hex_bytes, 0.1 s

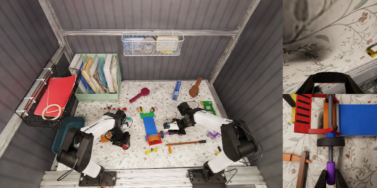R 188 842 354, -53 84 -10, -18 0 98, 13. L -102 843 273, 29 91 -28, 93 -34 -13, 47. Camera 894, 0 78 63, 100 0 0

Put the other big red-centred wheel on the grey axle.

800800800800800800FFF8138137F97DE8668B1F94
